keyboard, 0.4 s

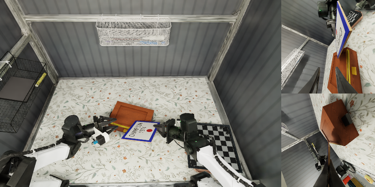R 74 723 383, -74 43 52, 7 82 -57, 4. L -127 689 380, 94 6 32, 11 88 -47, 39. Camera 882, 0 77 63, 100 0 0

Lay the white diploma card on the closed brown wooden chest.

R> a17 w21 i5 e12 l7 x4 L> a38 r13 w34 i6 q12 j5
